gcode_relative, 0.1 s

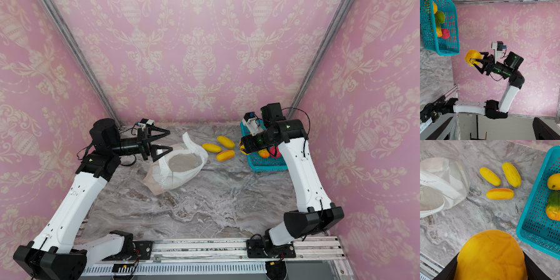R 329 -205 308, 42 33 -84, 42 -90 -14, 59. L 266 96 414, 22 -97 -8, 1 -8 100, 83. Camera -110 -45 880, 63 -1 -77, -1 -100 0

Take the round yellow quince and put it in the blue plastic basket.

T1 G91 G1 X5.6 Y-9.4 Z-9.5 A-0.9 B1.6 C-1.7 S53.5
T2 G91 G1 X0.0 Y0.0 Z0.0 A0.0 B0.0 C0.0 S84.2
